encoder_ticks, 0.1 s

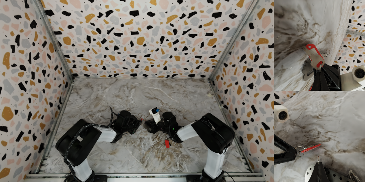R joints 33 111 36 43 -20 12, 332 -15 23, 48 73 -49, 66 -67 -34, 2. L joints -36 98 35 30 14 -89, 321 30 54, 52 -67 -53, 44 -33 84, 2. Camera -115 75 875, 64 -2 -77, -1 -100 2
2427,3309,2463,2539,1822,2184,2,1643,3168,2448,2387,2211,1036,2

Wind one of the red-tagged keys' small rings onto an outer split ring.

2416,3302,2455,2538,1809,2175,0,1630,3194,2458,2401,2196,1026,0
